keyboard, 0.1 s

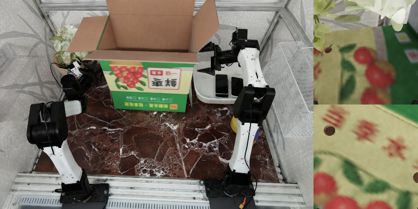R 187 625 663, -85 44 30, -5 48 -87, 93. L -295 633 662, 45 -14 88, 1 -99 -16, 92. Camera 878, -2 83 56, 100 3 0

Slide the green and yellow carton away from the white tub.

R> r1
